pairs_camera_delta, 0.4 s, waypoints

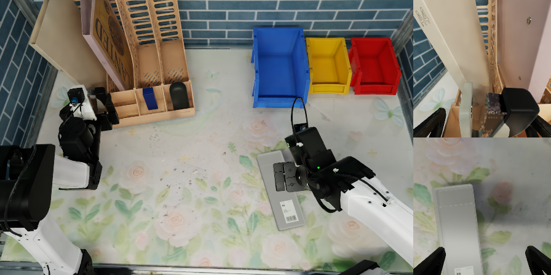R 228 85 787, 5 3 100, 99 -13 -5, 88. L -315 -103 878, -14 -80 58, 99 -14 5, 88. Camera 837, -4 -46 -89

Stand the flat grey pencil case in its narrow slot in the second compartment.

R: position x=-30 y=+35 z=+1 rotation rx=-19.3 ry=-1.5 rz=-2.4 | L: position x=+4 y=+41 z=-27 rotation rx=-5.8 ry=+0.5 rz=-1.7 grip=+1
